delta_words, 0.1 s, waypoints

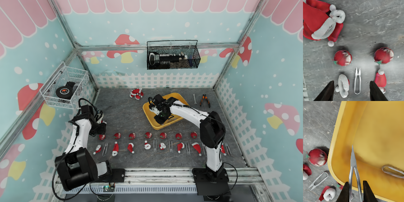R 56 775 440, -17 98 12, 70 3 71, 18. L -334 762 357, -1 98 20, 100 1 1, 50. Camera 884, 0 78 63, 100 0 0

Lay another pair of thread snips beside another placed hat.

R left 38 up 11 near 37 tipaway 3 cw 13 tipleft 1 close 5 L down 1 tipaway 0 open 1
